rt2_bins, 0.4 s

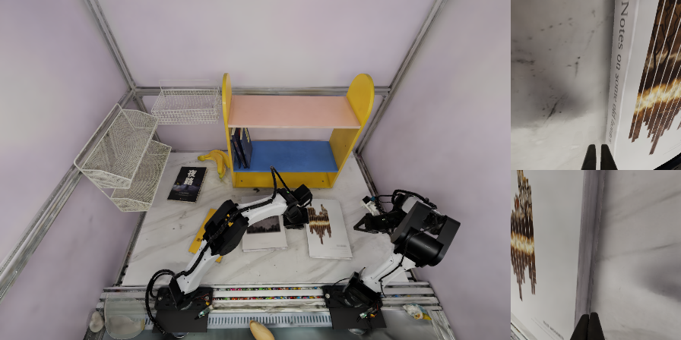R 244 -384 53, 15 57 -81, 6 -82 -56, 0. L 256 -152 42, -6 -42 -90, -4 -90 43, 0. Camera -117 50 893, 63 -1 -78, -1 -100 0

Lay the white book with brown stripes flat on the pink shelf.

0 127 128 128 128 128 128 255 129 128 128 128 127 128 255
